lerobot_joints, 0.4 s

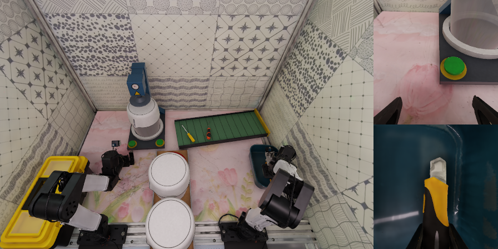R joints -36 87 45 -25 3 -37, 254 -504 42, 28 -29 -92, -5 -96 28, 32. L joints -7 89 21 40 -10 -4, 370 288 57, 87 6 -49, 7 -100 0, 92. Camera -110 -44 889, 63 -2 -77, -2 -100 1
{"right_j1.pos": -36.4, "right_j2.pos": 86.7, "right_j3.pos": 45.0, "right_j4.pos": -24.6, "right_j5.pos": 3.2, "right_j6.pos": -37.2, "right_grip.pos": 35, "left_j1.pos": -7.0, "left_j2.pos": 89.4, "left_j3.pos": 20.7, "left_j4.pos": 39.8, "left_j5.pos": -10.3, "left_j6.pos": -4.2, "left_grip.pos": 100}

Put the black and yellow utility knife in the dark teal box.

{"right_j1.pos": -37.1, "right_j2.pos": 89.6, "right_j3.pos": 40.1, "right_j4.pos": -9.5, "right_j5.pos": 1.2, "right_j6.pos": -39.0, "right_grip.pos": 0, "left_j1.pos": -7.0, "left_j2.pos": 89.4, "left_j3.pos": 20.7, "left_j4.pos": 39.8, "left_j5.pos": -10.3, "left_j6.pos": -4.2, "left_grip.pos": 100}
